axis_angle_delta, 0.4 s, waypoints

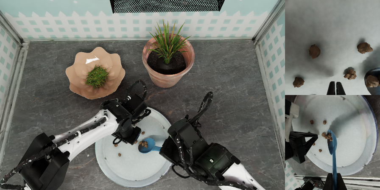R 194 -101 152, 23 43 -87, -46 -75 -49, 4. L 263 27 35, -8 -10 -99, -49 -86 13, 0. Camera 58 -34 916, 40 1 -91, 0 -100 -1

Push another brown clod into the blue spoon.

right position: 0.0 0.2 -0.6; rotation: 0.48 -0.68 0.56 1.8; gripper: 0.0
left position: 0.2 -0.2 -1.0; rotation: -0.27 -0.95 0.17 0.5
